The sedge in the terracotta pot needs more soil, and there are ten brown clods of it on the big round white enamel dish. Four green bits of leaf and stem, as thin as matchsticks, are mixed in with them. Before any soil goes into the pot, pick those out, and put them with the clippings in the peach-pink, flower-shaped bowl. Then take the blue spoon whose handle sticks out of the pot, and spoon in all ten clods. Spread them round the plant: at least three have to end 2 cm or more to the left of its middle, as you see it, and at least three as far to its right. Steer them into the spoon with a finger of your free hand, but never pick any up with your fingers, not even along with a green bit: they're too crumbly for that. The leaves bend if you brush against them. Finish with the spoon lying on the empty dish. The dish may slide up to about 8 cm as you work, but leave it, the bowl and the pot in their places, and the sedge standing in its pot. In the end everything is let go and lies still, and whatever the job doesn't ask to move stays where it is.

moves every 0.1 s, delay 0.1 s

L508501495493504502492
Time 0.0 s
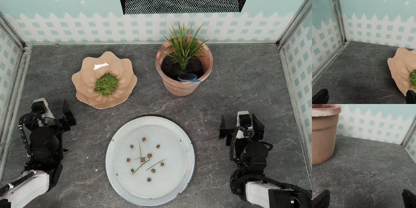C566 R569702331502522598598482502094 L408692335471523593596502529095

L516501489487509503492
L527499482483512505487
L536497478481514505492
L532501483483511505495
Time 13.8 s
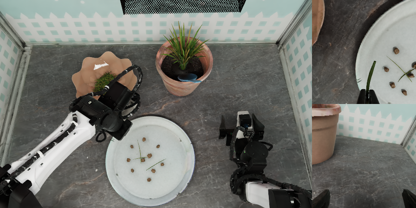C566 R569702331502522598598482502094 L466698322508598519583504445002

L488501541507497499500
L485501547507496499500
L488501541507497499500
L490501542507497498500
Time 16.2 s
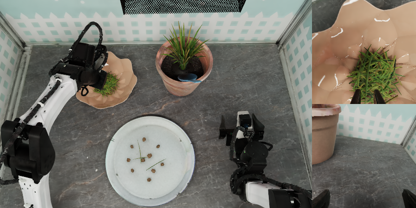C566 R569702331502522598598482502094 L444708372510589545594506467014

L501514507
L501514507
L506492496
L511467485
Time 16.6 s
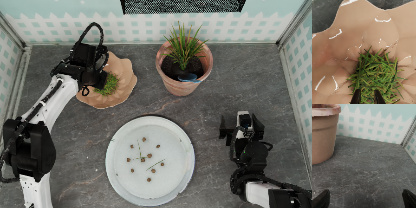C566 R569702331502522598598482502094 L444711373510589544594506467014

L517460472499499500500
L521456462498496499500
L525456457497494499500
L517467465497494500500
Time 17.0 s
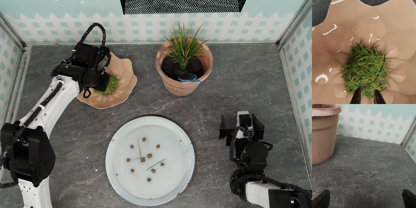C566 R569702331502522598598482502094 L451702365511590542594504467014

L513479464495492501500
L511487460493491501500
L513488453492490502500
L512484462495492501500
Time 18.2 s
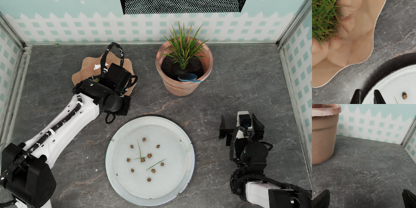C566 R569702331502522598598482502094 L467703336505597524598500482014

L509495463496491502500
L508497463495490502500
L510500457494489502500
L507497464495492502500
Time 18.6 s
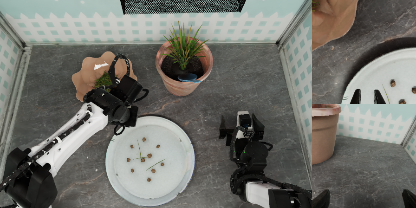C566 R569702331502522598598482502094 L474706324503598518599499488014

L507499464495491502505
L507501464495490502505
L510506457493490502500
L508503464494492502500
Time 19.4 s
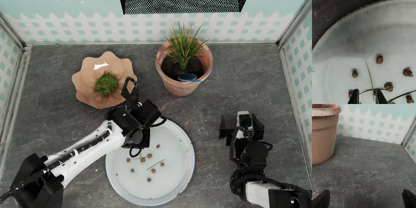C566 R569702331502522598598482502094 L481713308501600507600500500018

L505520478490490501500
L500522483490490502500
L497520485492493503500
L495515487494495503500
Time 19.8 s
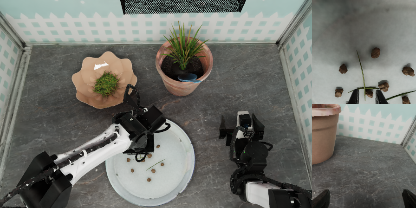C566 R569702331502522598598482502094 L484719305502600501600498508018

L495513489496497503500
L495513490496498503500
L494514490496499504500
L494512490496499504500
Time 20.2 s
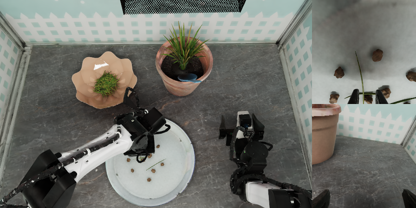C566 R569702331502522598598482502094 L484722304503600500600497509018

L493512490497499504500
L493511490497499504500
L493510490497499504500
L493507491497499504500
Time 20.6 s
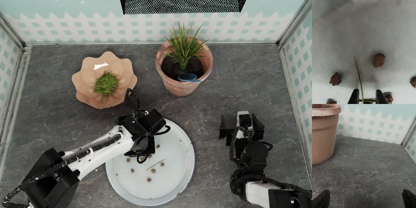C566 R569702331502522598598482502094 L484724304503600500600497509018

L493505490497499504500
L493504490496499504500
L492504489496499504500
L492504489496499504500
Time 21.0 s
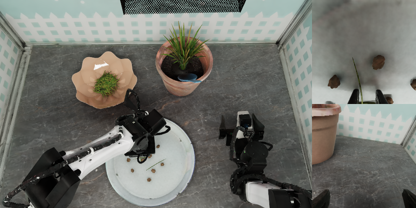C566 R569702331502522598598482502094 L485724304503600500600497509018

L493504491497499504500
L494502492497499503500
L495502493498500503500
L495502494498500503500
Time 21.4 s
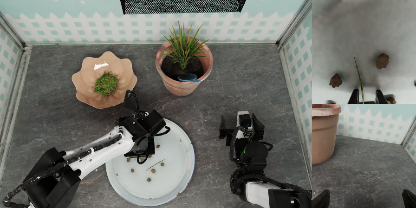C566 R569702331502522598598482502094 L484725303502600499599498510018

L496502495498500502500
L496502496
L497501496
L497501497
L497501497
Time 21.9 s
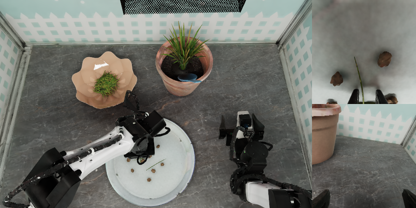C566 R569702331502522598598482502094 L484725303501600498599499510018

L498501499
hold
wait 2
L499501500500500501492
L499501500500500501492
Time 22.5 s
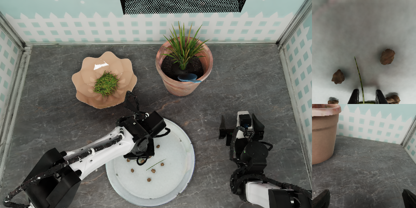C566 R569702331502522598598482502094 L483725302500600498599500510016

L500501500500500500495
L502501501
L502501501
L502501501
L502501501
L502501501
L502501501
L502501501
L502501501500500499489
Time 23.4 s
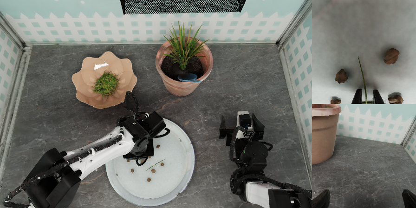C566 R569702331502522598598482502094 L483725302499600498599501510011

L502501501500500499489
L503501502
L504501502
L504501503
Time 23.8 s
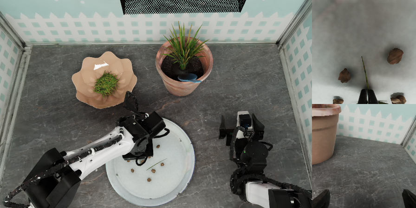C566 R569702331502522598598482502094 L482725302498600497599502510000

L504501502
L504496502
L504491502
L504483503
L504474503
L504466503
L506460506503501497500
L507464508504501497500
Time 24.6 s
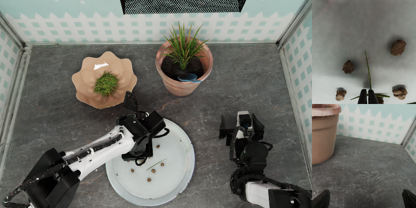C566 R569702331502522598598482502094 L481722300497600493599504510000

L506470508505500496500
L506475508506500496500
L507477509506500495500
L508477509506500495500
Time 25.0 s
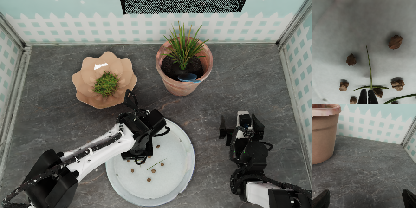C566 R569702331502522598598482502094 L481720300495600492599505510000

L508477510506501495500
L507478509506501495500
L506482508505500496500
L503490505503500498500
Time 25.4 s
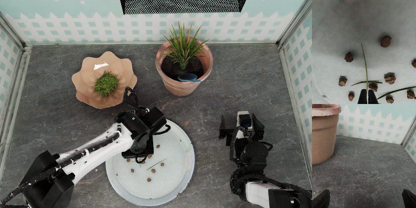C566 R569702331502522598598482502094 L483715302500600496599501511000

L501498503
L499503501
L499504500
L499503501
L499503501
L499503500
L499503500
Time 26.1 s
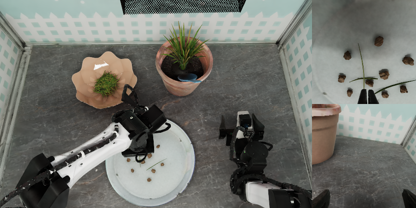C566 R569702331502522598598482502094 L483714302500600497599500511000

L499503500
L499503500
L500503500
L500503500
L500503500
L500503500
L500503500
L500503500
L500502500
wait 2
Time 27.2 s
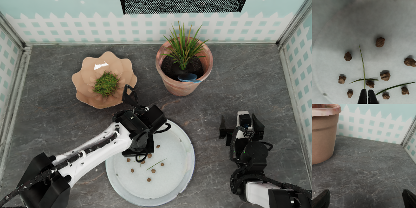C566 R569702331502522598598482502094 L483714302500600497599500511000

hold
L504501497500508500514
L508502494500516500506
L512503492500523500505
L514503491500527500500
L515502492501528499505
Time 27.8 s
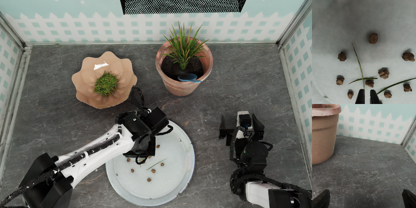C566 R569702331502522598598482502094 L485716300499600497600501493004

L516501493501528499505
L517500494501529498505
L517500494501529498500
L517500494501529498500
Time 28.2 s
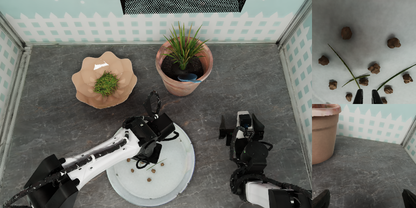C566 R569702331502522598598482502094 L489717298498600497594501466010

L517500494501529498500
L518500494501529498505
L517500494501529498506
L517501494501529498506
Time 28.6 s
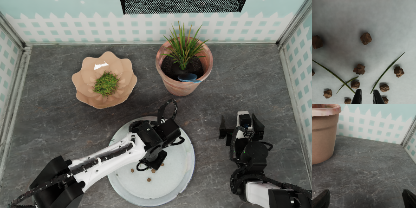C566 R569702331502522598598482502094 L493718295497600497581501442014

L516501494501529498500
L514501496501530498500
L512500498501530498500
L510502500501521498500
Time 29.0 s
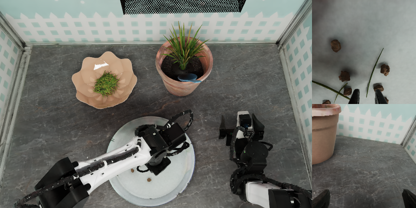C566 R569702331502522598598482502094 L496720293497600497560500420017

L508504501501513498500
L507506501501507498500
L506508500501504498500
L504509499
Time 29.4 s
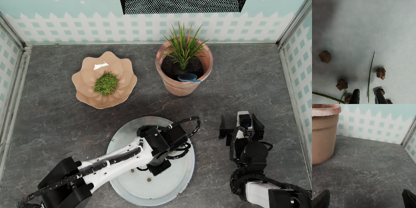C566 R569702331502522598598482502094 L497721294497600498554500416017

L503509498
L501511497
L501511497
L501509497
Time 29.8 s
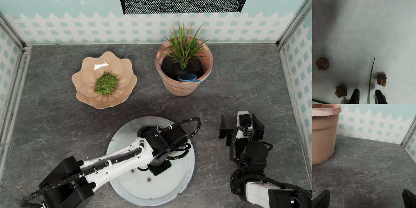C566 R569702331502522598598482502094 L498724294498600498553500415017

L501506497
L501503497
L501502497
L500502496
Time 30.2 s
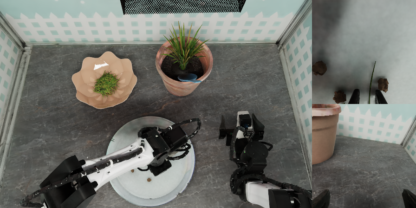C566 R569702331502522598598482502094 L498725294498600499553500415017

L500502496
L500502496
L500501498
hold
hold
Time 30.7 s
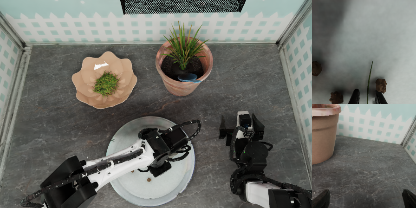C566 R569702331502522598598482502094 L498725293497600498552500415017

hold
L500503500
L500506500
L500506500
L501504500
L501504500500500500483
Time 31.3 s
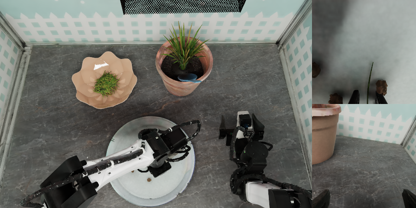C566 R569702331502522598598482502094 L498726293498600498552500415017

L501504500500500500483
L500504500499500500494
L500504500
L500504500
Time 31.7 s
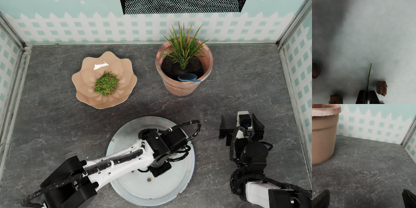C566 R569702331502522598598482502094 L498726293498600499552500415003

L500504500
L500498500
L500492500
L500483500
L500473500
L501463501
L502457501
L501463501
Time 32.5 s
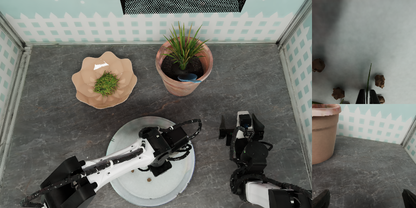C566 R569702331502522598598482502094 L498722293497600498552500415003

L499470500
L498476499
L500477500
L502477501502500497498
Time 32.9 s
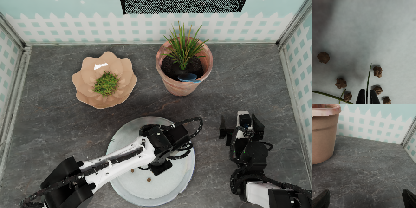C566 R569702331502522598598482502094 L498720293495600497552500415003

L503477502502500497498
L503479502503500496498
L503483502502500497498
L501490501
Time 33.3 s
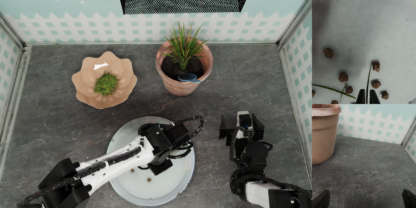C566 R569702331502522598598482502094 L498715293498600498552500415003

hold
L499504499
L499504500
L500504500
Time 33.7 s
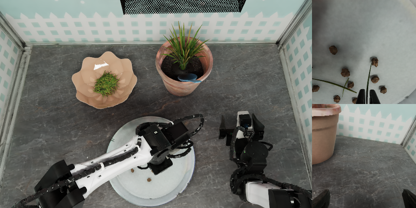C566 R569702331502522598598482502094 L498714293498600499552500415003

L500504500
L500504500
L500503500
L500503500
L500503500
L500503500
L500503500
L500503500
L500503500
L500503500
L500503500
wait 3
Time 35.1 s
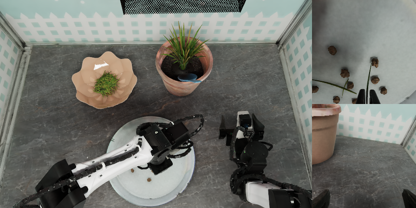C566 R569702331502522598598482502094 L498714293497600498552500415003

hold
L494493510504500499498
L488487520507501498498
L481481529508501498498
L475474538510501498498
L473468542511500497498
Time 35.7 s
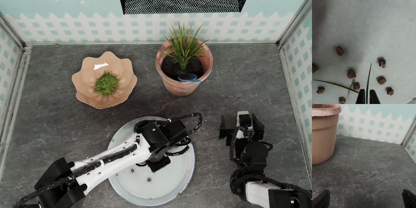C566 R569702331502522598598482502094 L494713300497600501551503414003

L480470533510501497498
L482470532510502497498
L482470535510503497498
L480467541511502497498
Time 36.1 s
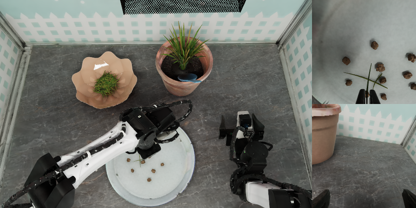C566 R569702331502522598598482502094 L488710308498600505550506414003

L482468536511501497498
L481469535511502497498
L480471535511503497498
L479469541512503496498
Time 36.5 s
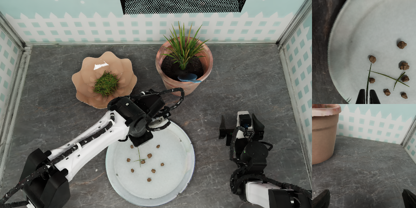C566 R569702331502522598598482502094 L482707317499600510550509414003

L482470537512501496498
L483470539512501496498
L483472539512502497498
L480471545513502496498
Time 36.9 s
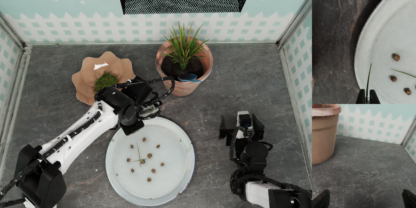C566 R569702331502522598598482502094 L476703327501599516549513414003

L482477538511501497498
L481482538511502498498
L483486539510502498498
L480487545511502498498
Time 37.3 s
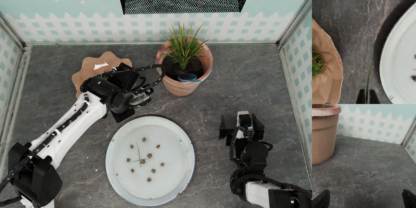C566 R569702331502522598598482502094 L470699337503597523549518415003

L484489539510501498498
L483493539509502498498
L484494540509502498498
L482494547511502497498
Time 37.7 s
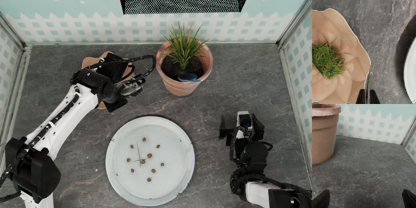C566 R569702331502522598598482502094 L464699347504596528548523415003

L484494540510501497498
L484497539510502497498
L486499541511503496498
L486501544512503496498
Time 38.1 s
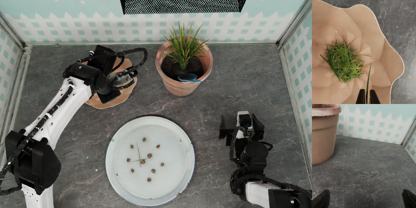C566 R569702331502522598598482502094 L457701357504594533548527416003

L484508544511502496498
L485513543510502496498
L492514535509502497498
L497514529508502497498
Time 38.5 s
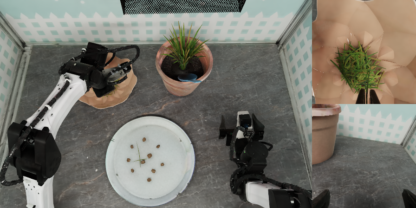C566 R569702331502522598598482502094 L451709366505593536548529417003

L501507521508501497498
L502503516507501497498
L501500511506500497514
L500499509504500497512
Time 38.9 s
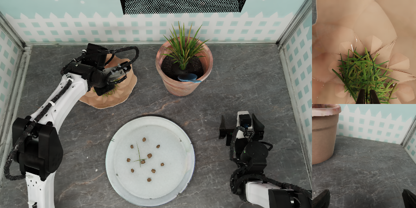C566 R569702331502522598598482502094 L451712370507592539547532417005

L499498508504500498509
L499497507503499498500
L499497507503499498500
L498497507503499498500
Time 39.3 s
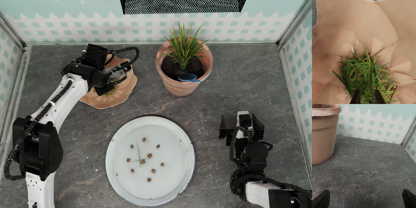C566 R569702331502522598598482502094 L451712370507591540546532418014

L502478496503499498500
L507459484
L513455470500501500500
L515450461499501500500
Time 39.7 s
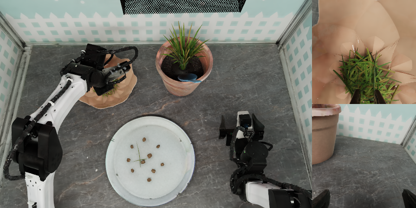C566 R569702331502522598598482502094 L451708367508592539547531417014

L520453454498502501500
L515467463497501501500
L511479462495501502500
L510487458494501503500
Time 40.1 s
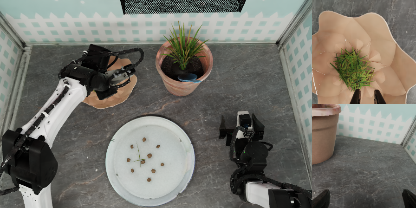C566 R569702331502522598598482502094 L457701357509593536544528415014

L512487451494501504500
L511482461497501503500
L512480462498501502500
L510483461498500502500
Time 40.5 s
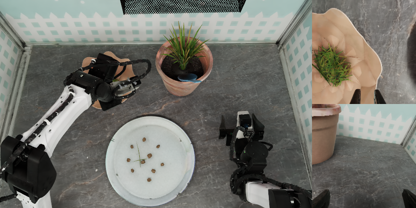C566 R569702331502522598598482502094 L462701346508595529540524411014

L511488453495501503500
L509488463497501503500
L510489463497501503500
L509492461497500503500
